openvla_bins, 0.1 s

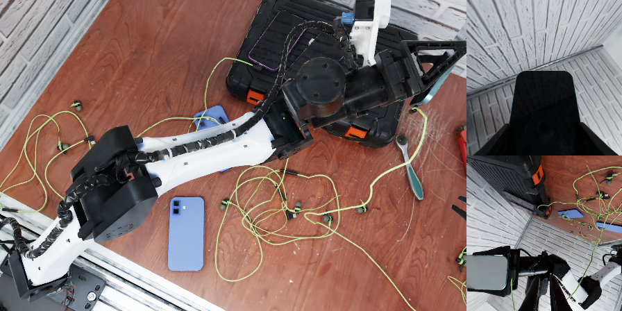R 324 73 503, -57 -47 67, -50 85 18, 13. L 284 -132 486, 92 -35 -20, -20 4 -98, 72. Camera 758, 1 -30 -95

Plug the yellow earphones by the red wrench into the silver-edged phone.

128 128 128 128 128 128 35 124 126 143 140 101 132 82
